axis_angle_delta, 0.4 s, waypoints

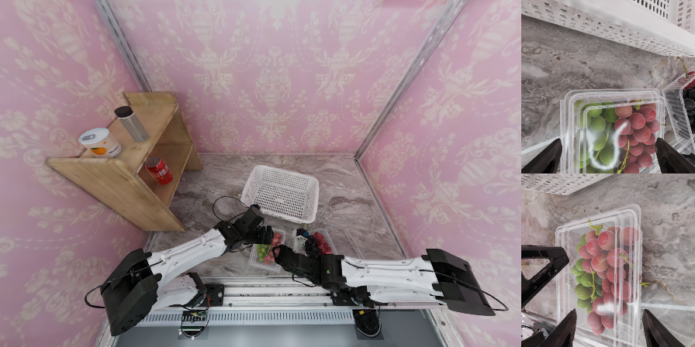R 128 -15 77, 50 46 -73, -17 -77 -61, 63. L 200 57 83, 29 -47 -83, -20 -88 43, 87. Camera -53 66 798, 63 0 -77, 0 -100 0

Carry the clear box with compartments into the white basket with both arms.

right position: 0.7 0.9 -1.7; rotation: 0.91 -0.07 -0.40 1.4; gripper: 5.6
left position: -0.2 -0.7 -2.0; rotation: -0.56 0.15 -0.82 0.6; gripper: 8.1
